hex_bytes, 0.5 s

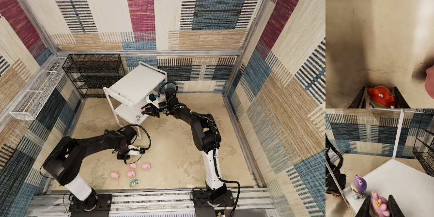R -120 692 544, -98 14 -11, -11 -4 99, 27. L -230 883 354, -4 100 8, 0 8 -100, 36. Camera 898, -1 78 63, 100 1 0

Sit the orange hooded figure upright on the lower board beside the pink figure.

7FC7FE8057F77FB8078D7800800800800800800AF7
